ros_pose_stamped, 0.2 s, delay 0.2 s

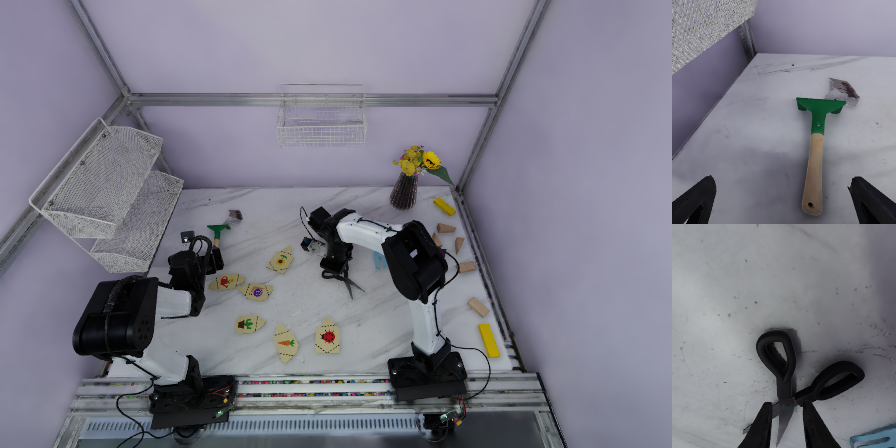R 308 -90 53, 5 2 -100, 85 -52 3, 22. L 390 335 89, 90 20 -38, 17 -98 -10, 94. Camera -179 -38 904, 62 -6 -79, -10 -100 0
right_pose: {position: {x: 0.3085, y: -0.0903, z: 0.0528}, orientation: {x: 0.871, y: 0.490, z: 0.025, w: 0.003}}
right_gripper: {position: 0.0217}
left_pose: {position: {x: 0.3897, y: 0.3350, z: 0.0894}, orientation: {x: -0.831, y: -0.046, z: -0.548, w: 0.088}}
left_gripper: {position: 0.0944}

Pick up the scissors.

right_pose: {position: {x: 0.2991, y: -0.0923, z: 0.0513}, orientation: {x: 0.868, y: 0.496, z: -0.001, w: 0.003}}
right_gripper: {position: 0.0205}
